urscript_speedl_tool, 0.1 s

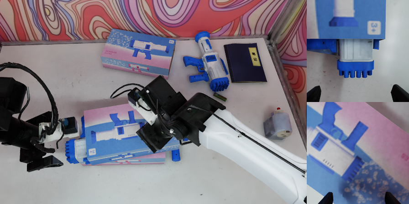R 10 631 266, -29 92 27, 68 1 73, 65. L -243 637 220, 39 92 7, 21 -1 -98, 92. Camera 795, 1 87 49, 100 -2 0

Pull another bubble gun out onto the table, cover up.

speedl(in_tool([0.000, 0.002, 0.004, 0.02, 0.03, -0.01]), a=5) # right
rq_move(77) # right
speedl(in_tool([0.000, 0.000, 0.000, 0.00, 0.00, 0.00]), a=5) # left
rq_move(0) # left
